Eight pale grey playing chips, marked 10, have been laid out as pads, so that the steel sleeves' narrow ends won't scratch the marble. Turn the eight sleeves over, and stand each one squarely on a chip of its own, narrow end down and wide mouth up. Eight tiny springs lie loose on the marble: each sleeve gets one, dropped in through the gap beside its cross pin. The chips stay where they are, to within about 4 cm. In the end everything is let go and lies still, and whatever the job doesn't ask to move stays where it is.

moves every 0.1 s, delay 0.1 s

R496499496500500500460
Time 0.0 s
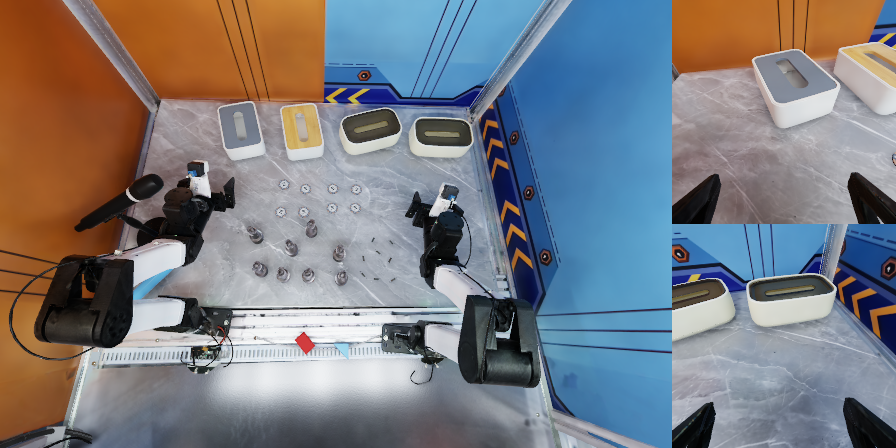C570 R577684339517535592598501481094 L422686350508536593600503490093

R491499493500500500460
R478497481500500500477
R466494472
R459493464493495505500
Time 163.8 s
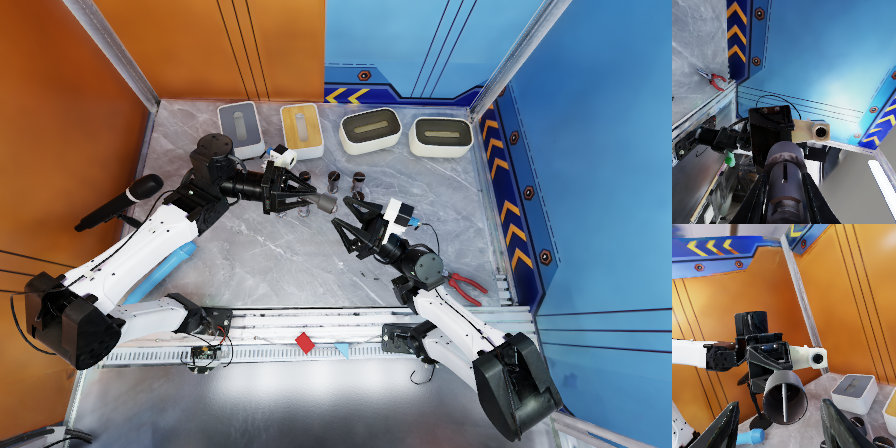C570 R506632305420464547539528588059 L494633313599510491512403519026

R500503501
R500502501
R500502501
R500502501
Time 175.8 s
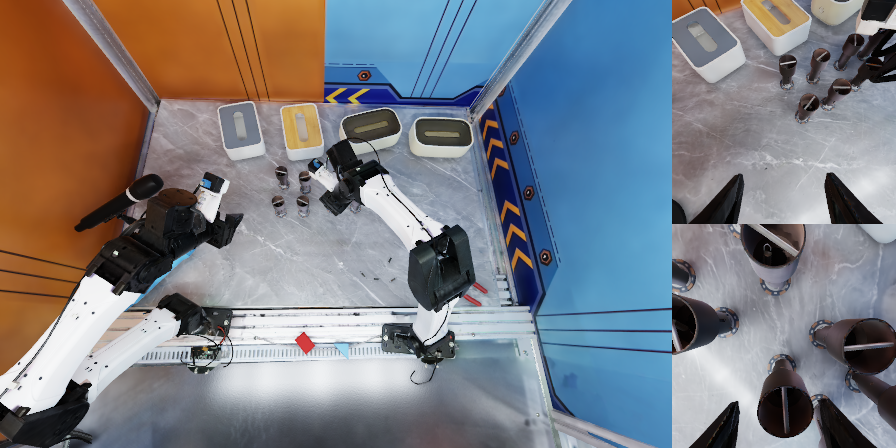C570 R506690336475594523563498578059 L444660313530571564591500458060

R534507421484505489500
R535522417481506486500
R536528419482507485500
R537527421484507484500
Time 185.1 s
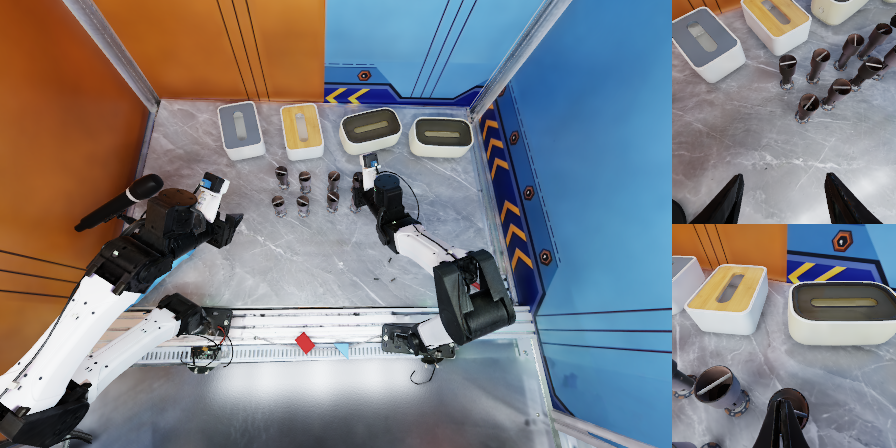C570 R524684354469545584594500534004 L444660313530571564591500458060

R502508500
R502505499
R501503499
R501504499
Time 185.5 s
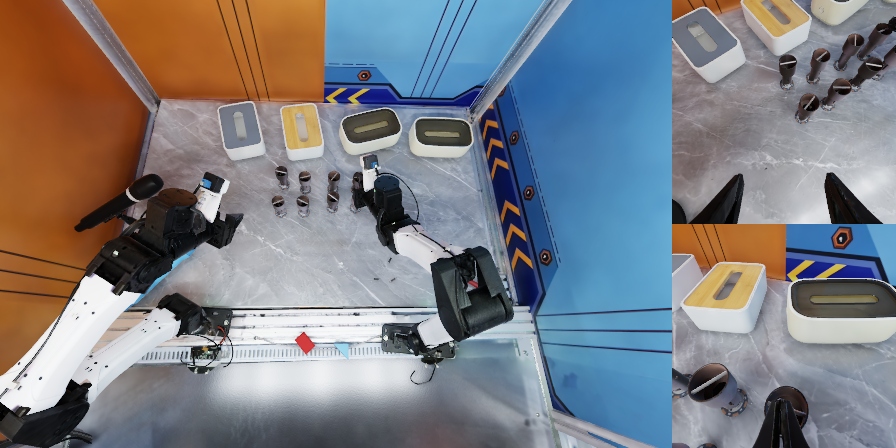C570 R524685354469544584594500534004 L444660313530571564591500458060

R501504499
R501504499
R501504499
R501504499
R501503499
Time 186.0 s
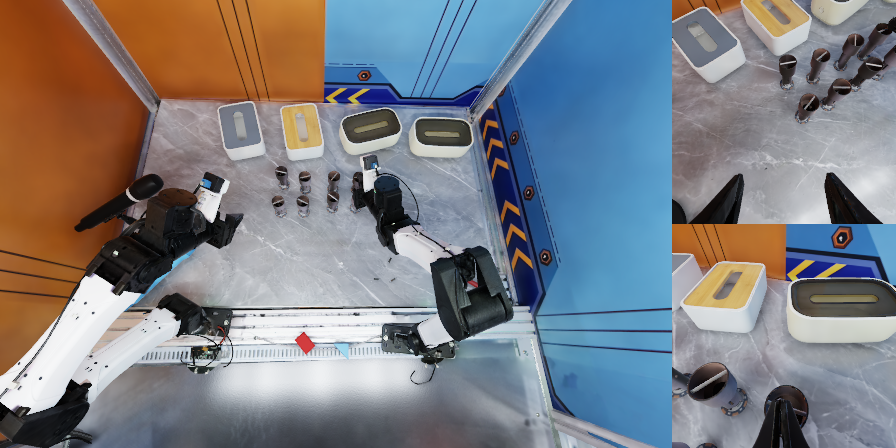C570 R524686354469544584594500534004 L444660313530571564591500458060

hold
hold
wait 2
R500499500500499500514
R500499500500499500513
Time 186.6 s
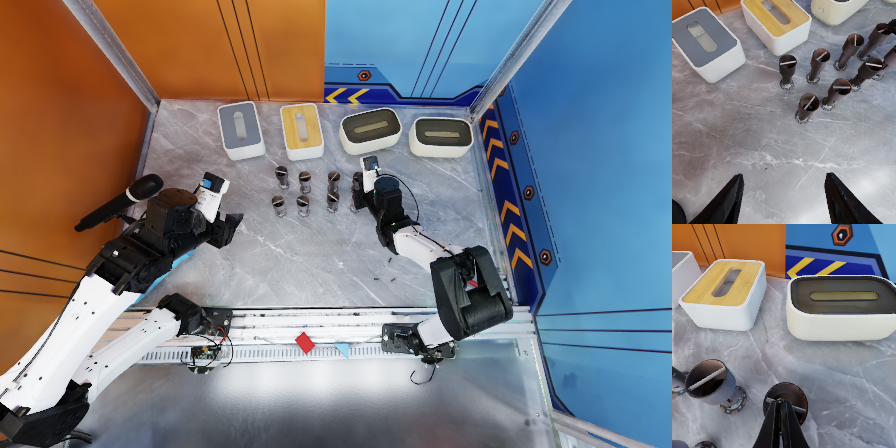C570 R524686354470545584594500534005 L444660313530571564591500458060

R500499500500499500510
hold
R499494498497500501500
R499489497494501501500
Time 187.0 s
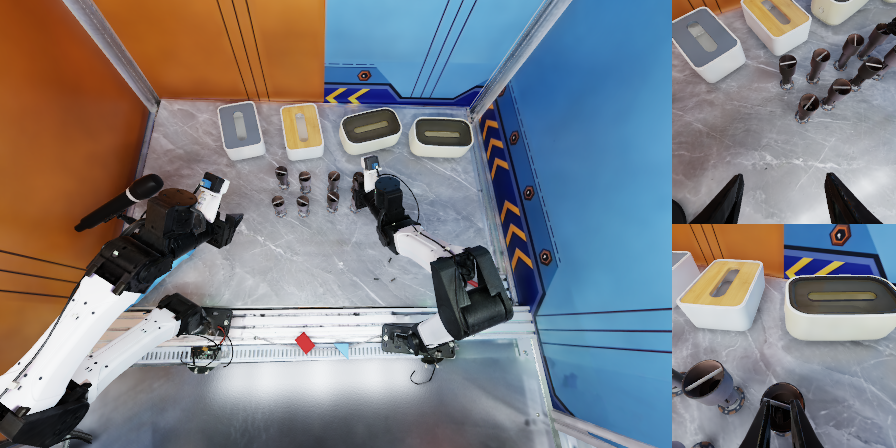C570 R525686354470545584594500533016 L444660313530571564591500458060

R506490480484505504500
R512487465477509506500
R519492450470513508500
R523505441464515508500
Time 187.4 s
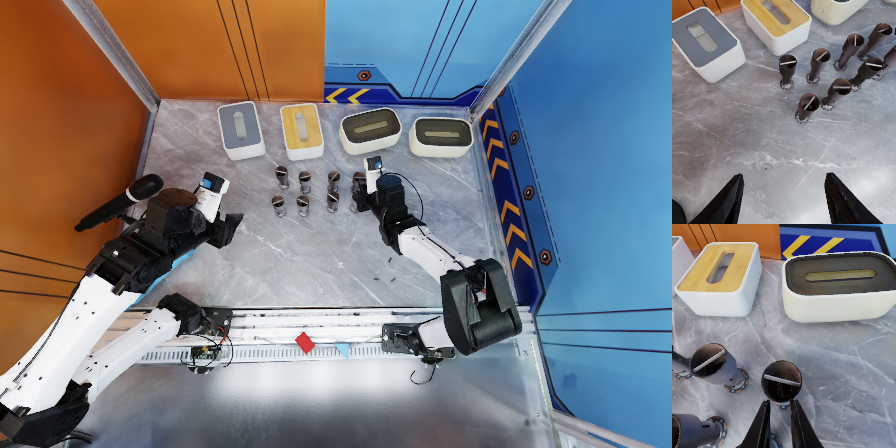C570 R527685348472556578595506529016 L444660313530571564591500458060

R527521435459518507500
R528529430457520507500
R527528428457521506500
R526523428458522505500
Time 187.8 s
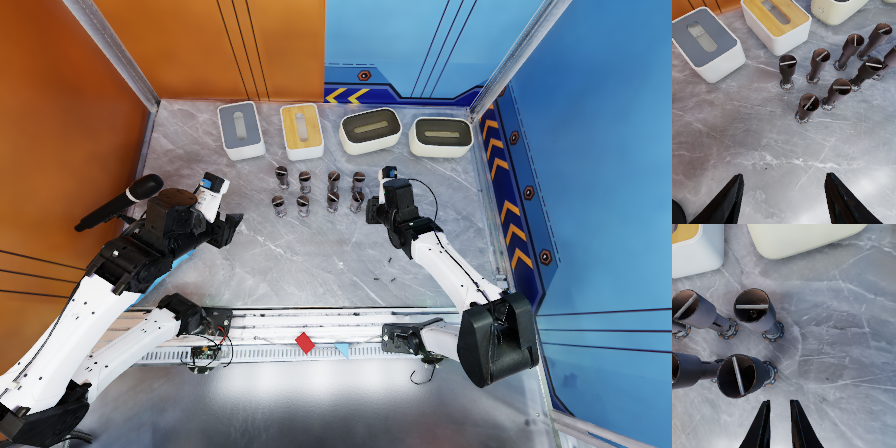C570 R535689332481579559598518508016 L444660313530571564591500458060

R526520429460524504500
R525519429461525503500
R524521430462525502500
R523522433463525501500
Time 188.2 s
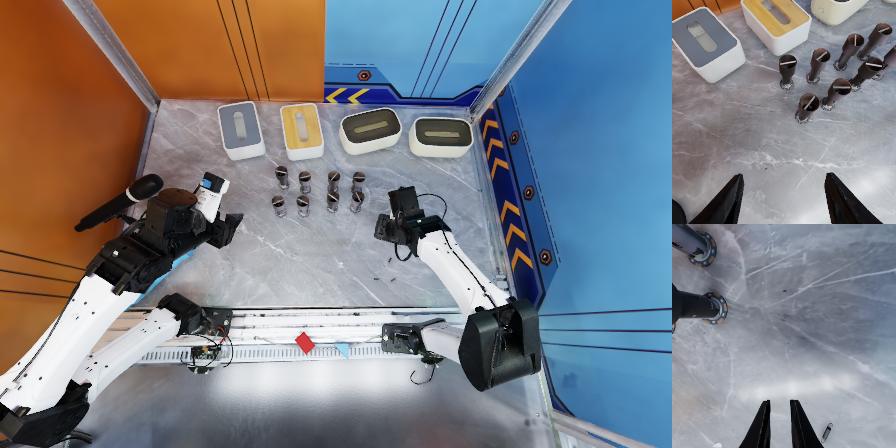C570 R544697315489595529596518479016 L444660313530571564591500458060

R517525445467522499500
R512529454469519498500
R506523466476514498500
R504515475482511499500
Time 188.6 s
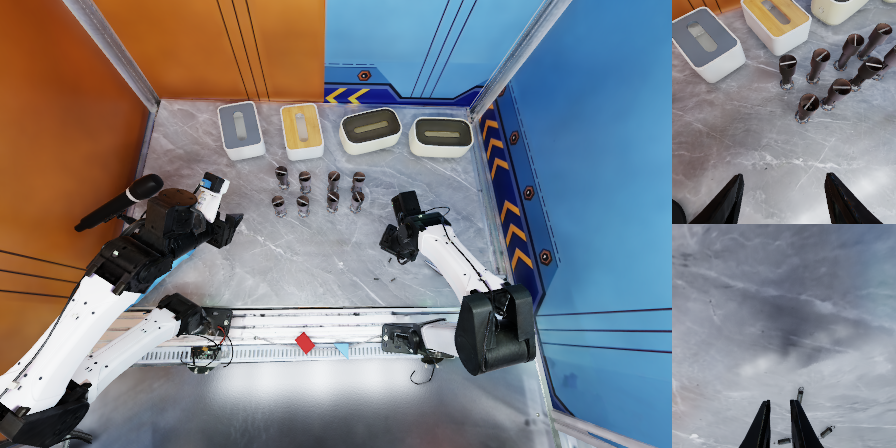C570 R549705303493600504590508456016 L444660313530571564591500458060

R503505482488507499500
R502500486491505499500
R502498487493503499500
R502496488494502499500
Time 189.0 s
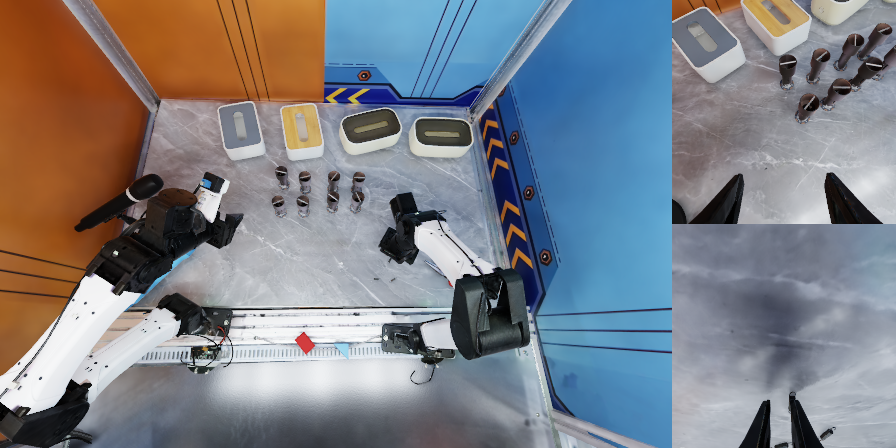C570 R549708301493600497587504450016 L444660313530571564591500458060

R501496488494501499500
R501496488494501499500
R501496490495501500500
R501497492496501500500
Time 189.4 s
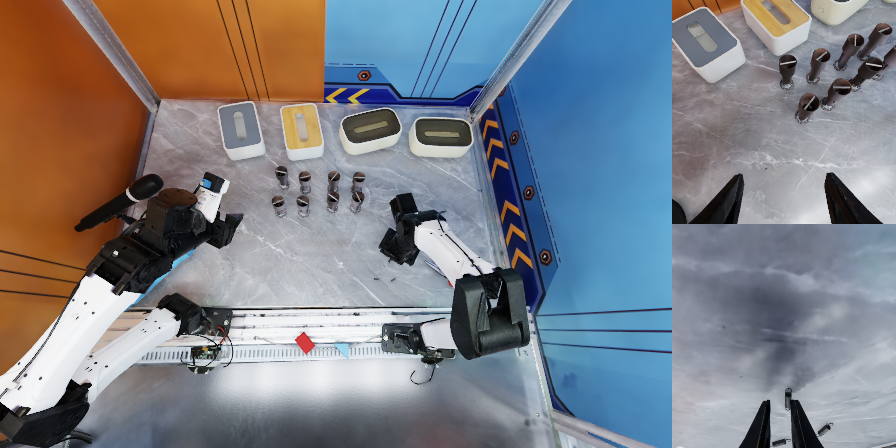C570 R549708299494600494586503449016 L444660313530571564591500458060

R501497495
R501498497
hold
hold
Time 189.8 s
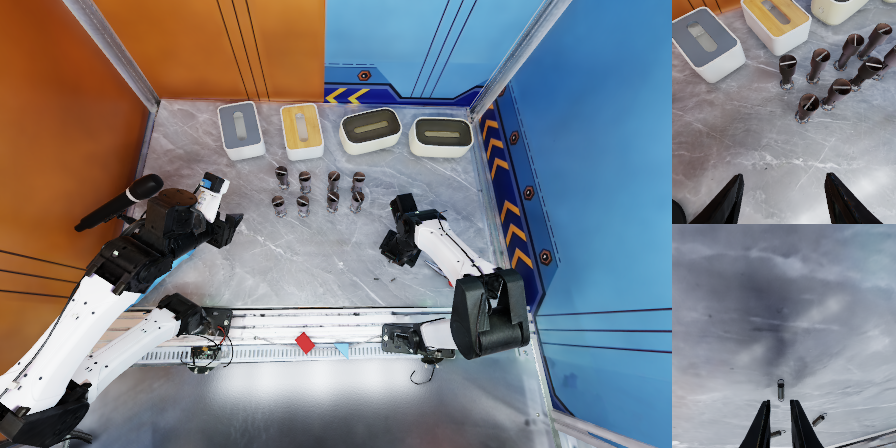C570 R550708297494599491586501449016 L444660313530571564591500458060

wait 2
R500503502
R500506502
R500509501
R499512501
R500514500
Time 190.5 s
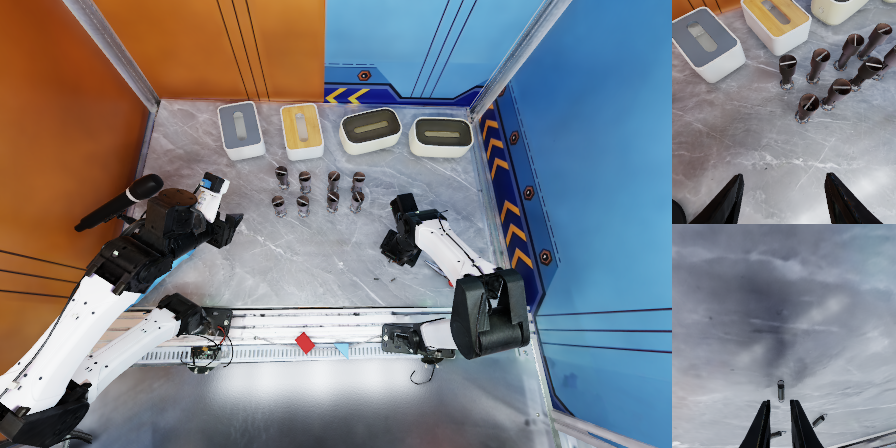C570 R550708298494599492586501449016 L444660313530571564591500458060

R500515498
R500512497
R500509497
R500508497
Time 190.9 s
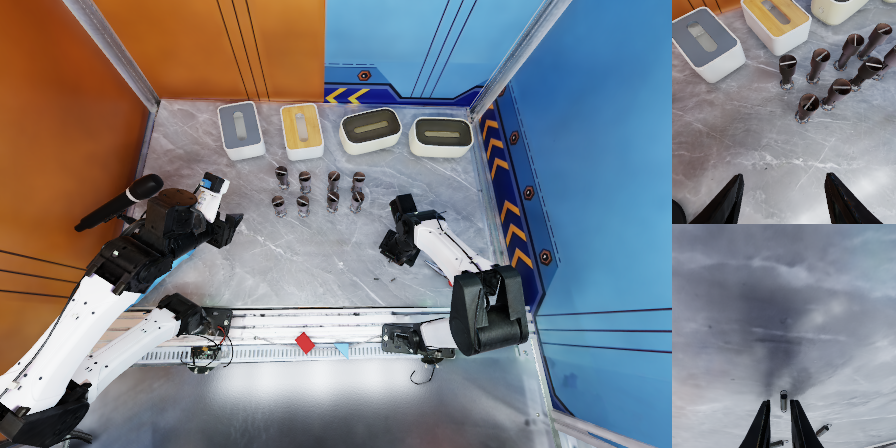C570 R550709299494600493586502449016 L444660313530571564591500458060

R500508496
R500508496
R500507496
R500504499
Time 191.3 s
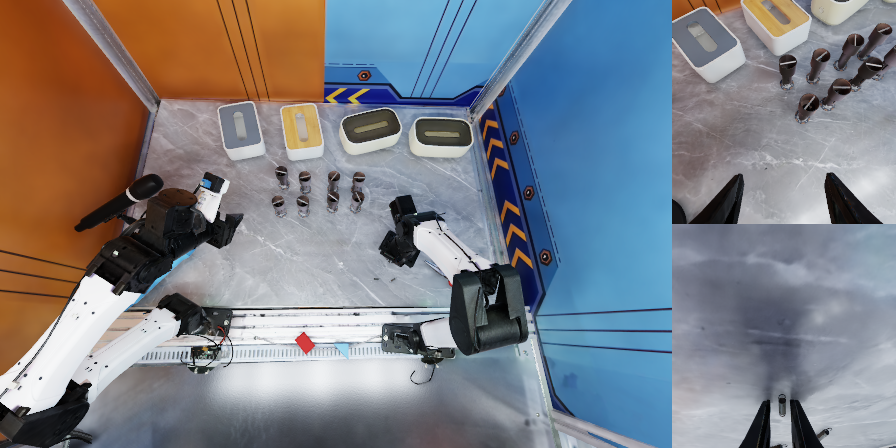C570 R550711298494599492586501449016 L444660313530571564591500458060

hold
hold
hold
hold
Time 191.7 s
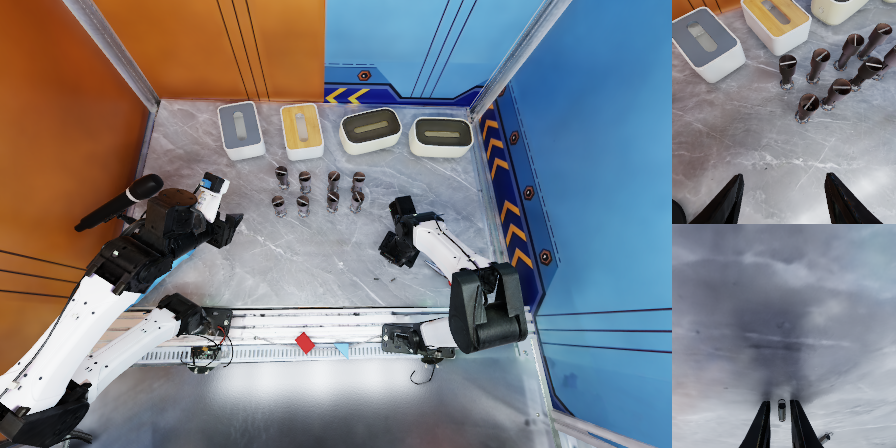C570 R550711298494599492586501449016 L444660313530571564591500458060

hold
R500500499500500500484
R500500499500500500484
hold
hold
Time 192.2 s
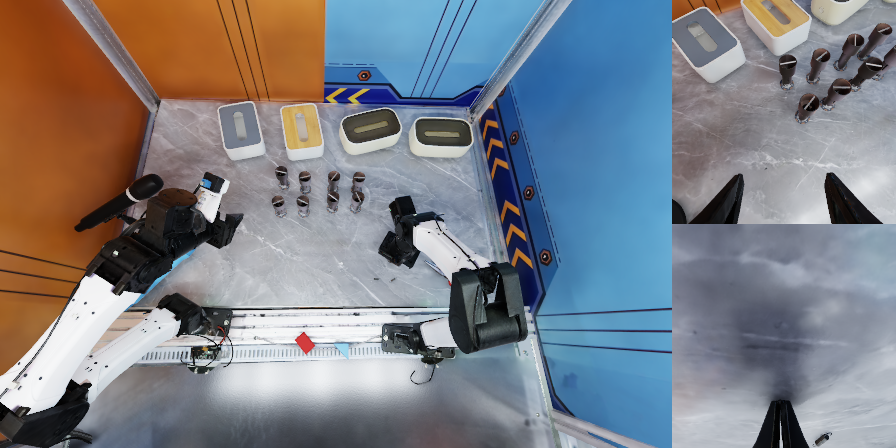C570 R550711298494599492586501449004 L444660313530571564591500458060

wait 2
R500494500
R499488500
R493475509506495501497
R486462518511491501497
R478453534521484502497
R472452542527478503497
R471458545530475502497
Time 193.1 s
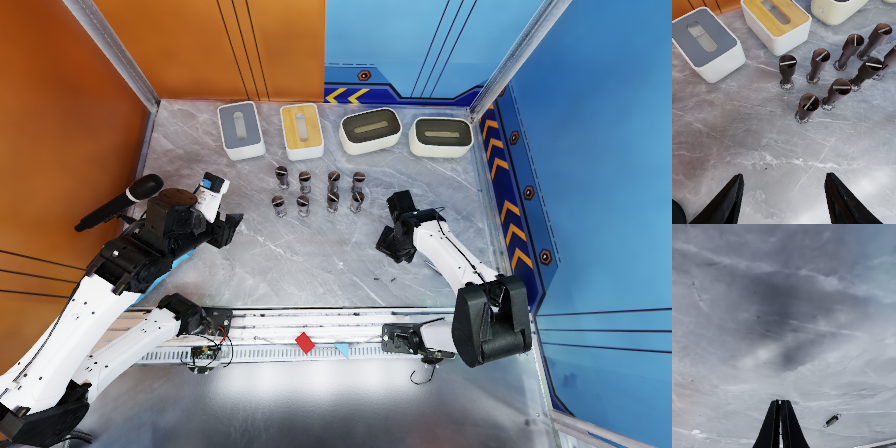C570 R545703303492600502590509456004 L444660313530571564591500458060

R470460550533474501497
R468460557536474500497
R467457563540475499497
R466453567542475499497
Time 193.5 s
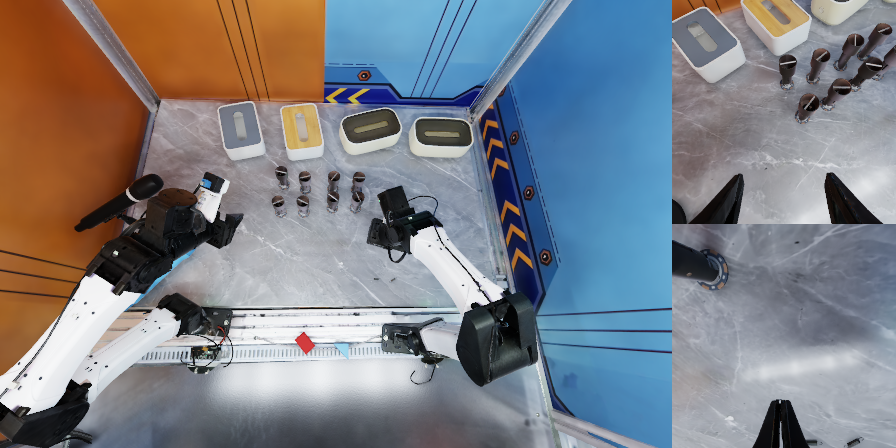C570 R536696312485596523597519483004 L444660313530571564591500458060

R464450568544476499497
R464448568545477498497
R463447568546477498497
R462449567546479497497
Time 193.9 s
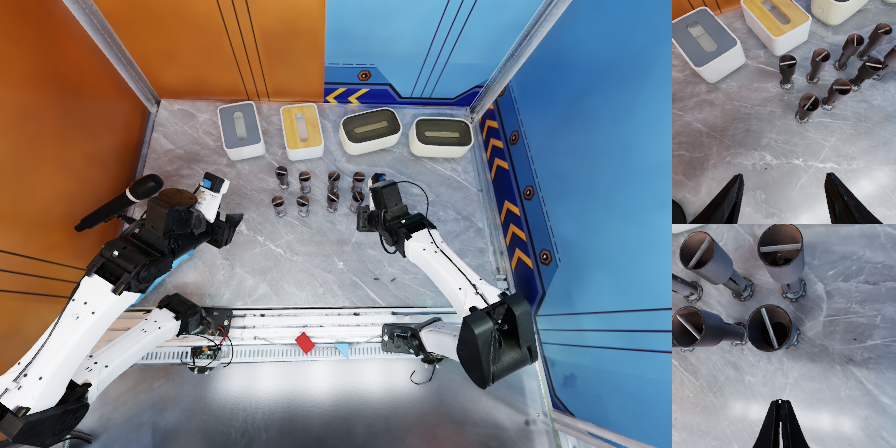C570 R526688327475583550597521514004 L444660313530571564591500458060

R461454566546480496497
R459461565543483496497
R459465565541485497497
R469477552532490499497
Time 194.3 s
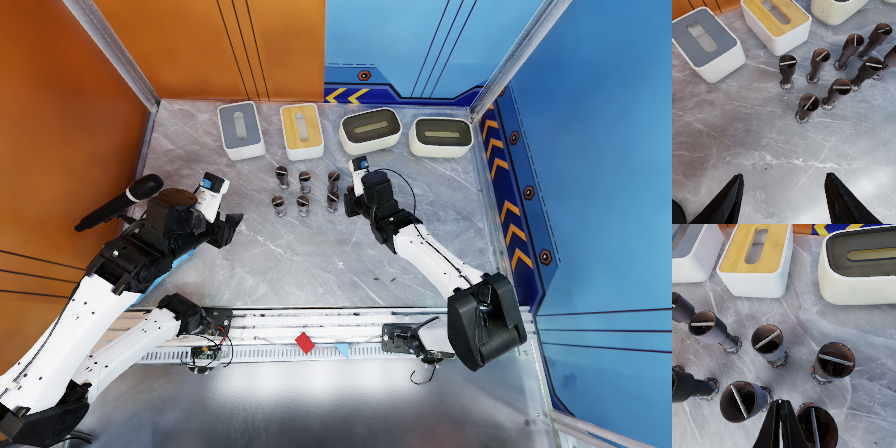C570 R515683343464563569592510539004 L444660313530571564591500458060

R477482541525495501497
R484477528520497503497
R487476521516498503497
R491476516513499503497
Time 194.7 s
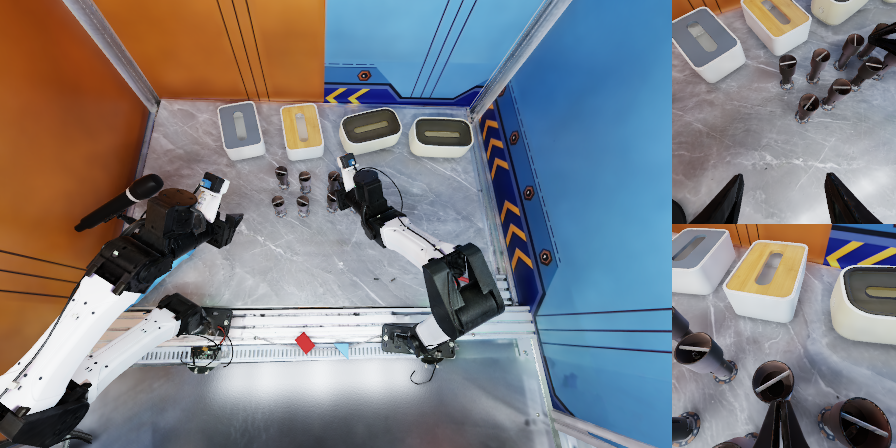C570 R510686352460553575589502546004 L444660313530571564591500458060

R492479512510500503497
R493481510509500502497
R494483509508500502497
R495484509507500502497
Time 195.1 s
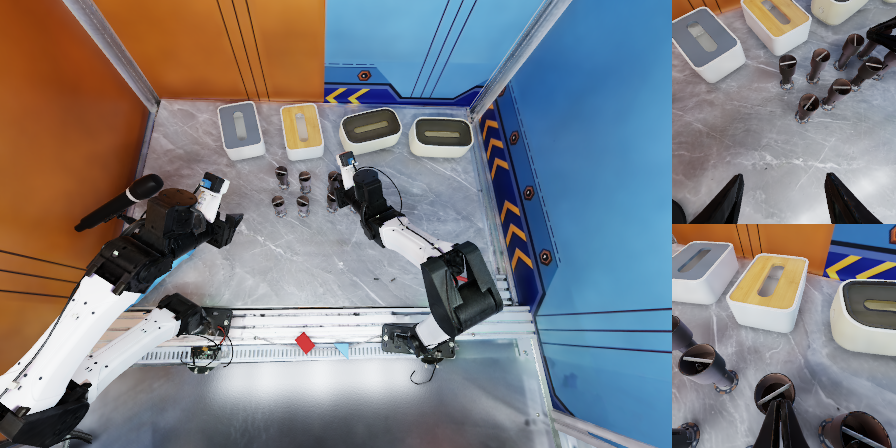C570 R509685353459550577589502546004 L444660313530571564591500458060

R495485509507500501497
R496487508506500501497
R497488506505500501497
R498490505504500501497
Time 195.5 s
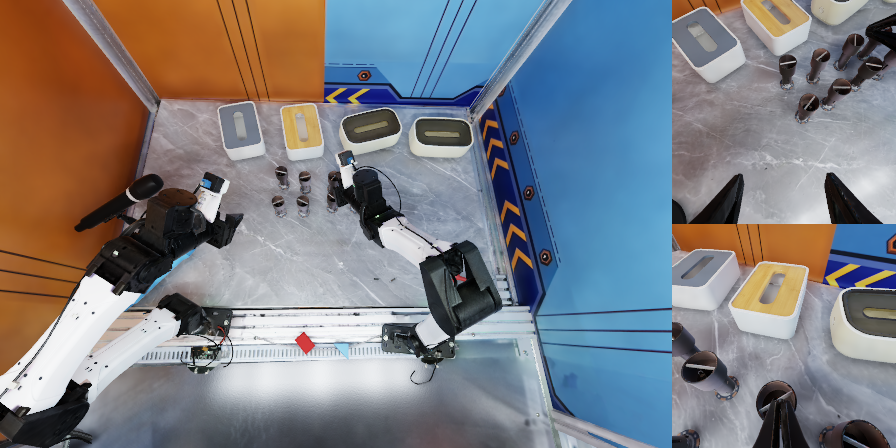C570 R508683354459547578589501546004 L444660313530571564591500458060

R499492504
R499495502
hold
hold
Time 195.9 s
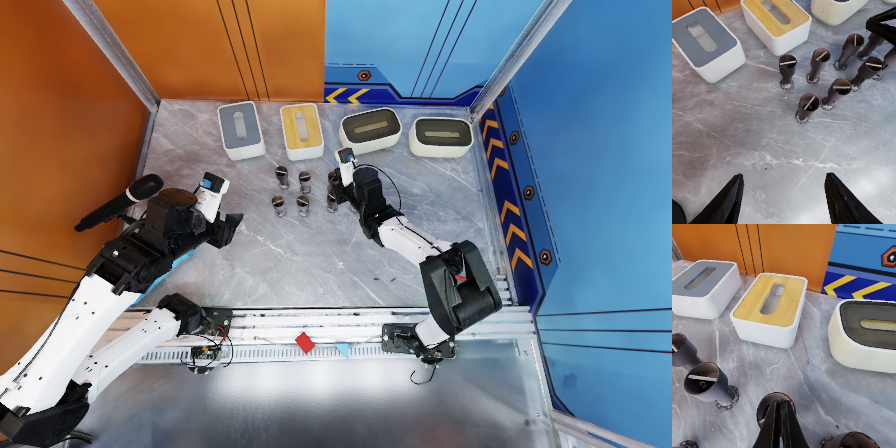C570 R507681355458544580589500546004 L444660313530571564591500458060

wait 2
R500506499
R500509499
R500512499
R500514499
R501515498
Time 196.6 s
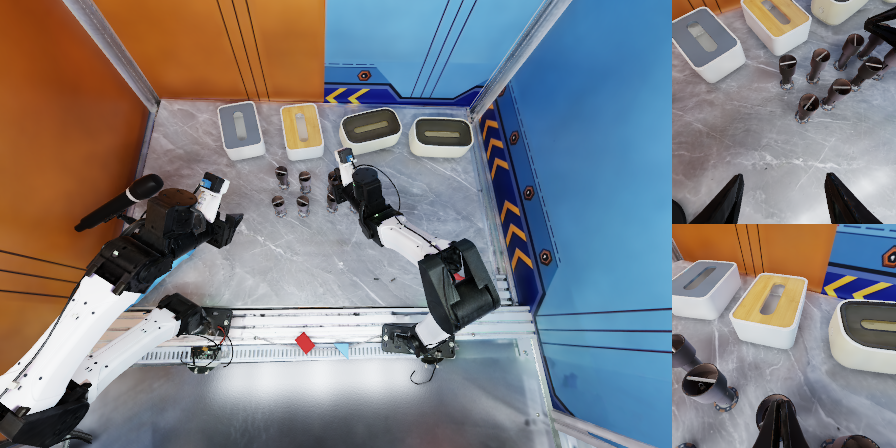C570 R507682356458543580589500546004 L444660313530571564591500458060

R501516497
R502516496
R502515495
R503513495
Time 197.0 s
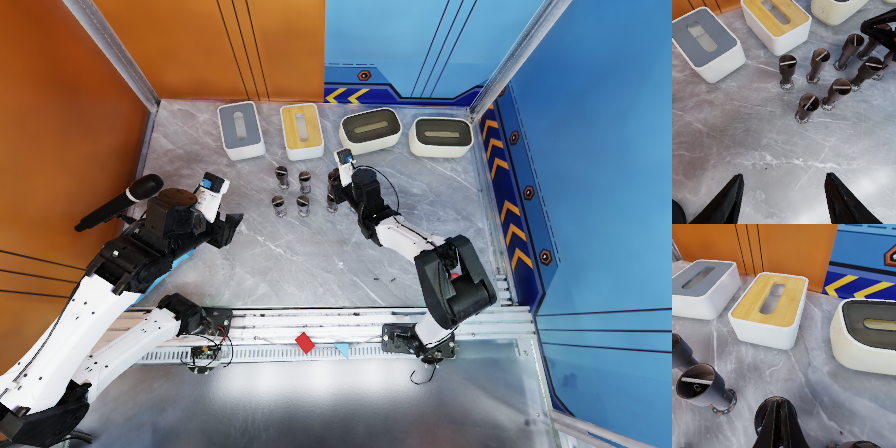C570 R507683357458542580589500546004 L444660313530571564591500458060

R503511495
R503511495
R503511494497500499497
R503512494497500499497
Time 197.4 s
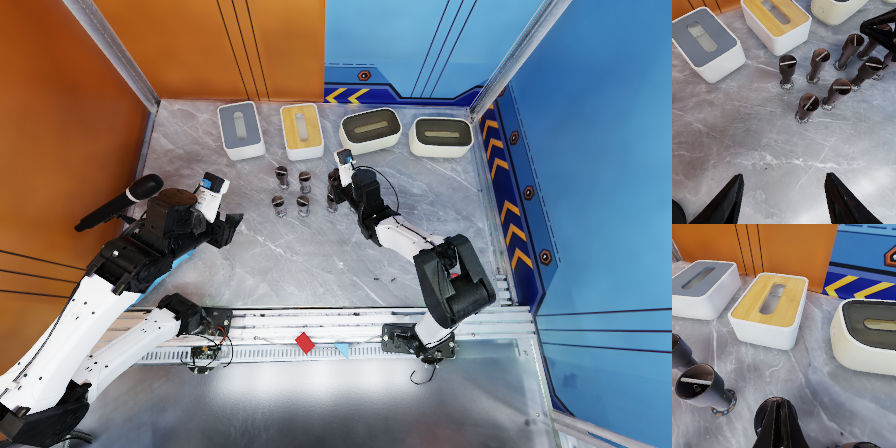C570 R507683357458542580589500546004 L444660313530571564591500458060

R502510495497500499497
R502506497
R501503499
R501503499
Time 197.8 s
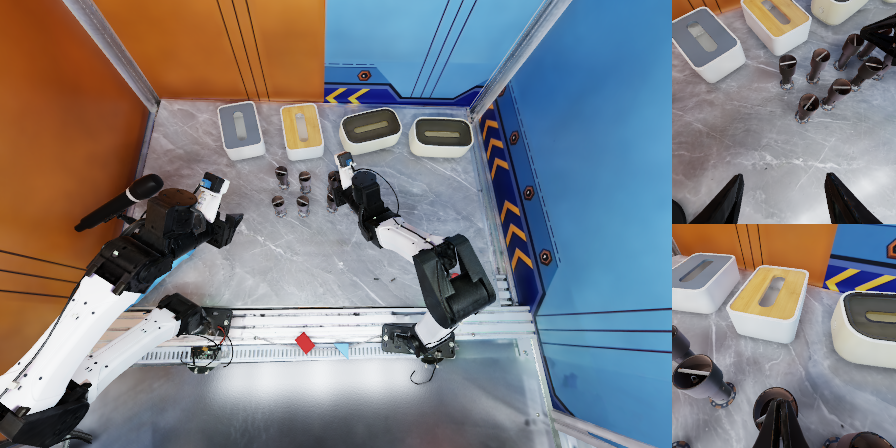C570 R507686355458544580589500546004 L444660313530571564591500458060

R500502499
R500502499
R500502499
R500502499
R500502499
R500502499
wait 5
R500500500500500500514
R500499500500500500513
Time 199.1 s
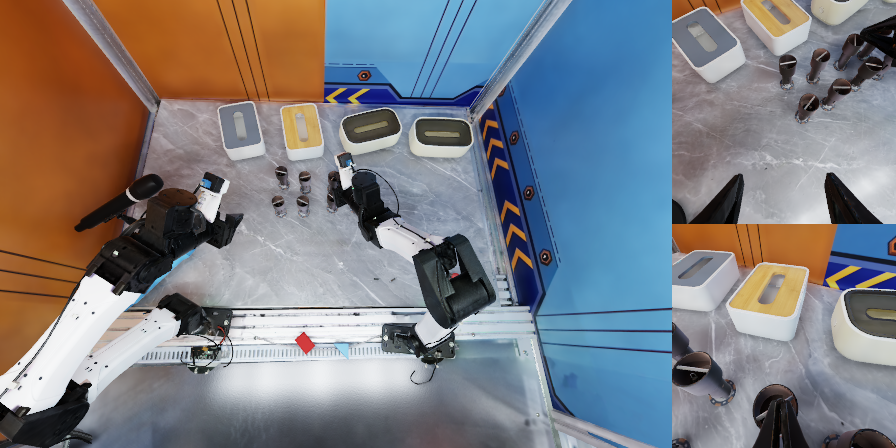C570 R507686355458545579589500546005 L444660313530571564591500458060

R500499500500500500510
hold
R501494499499499498500
R501489499498498495500
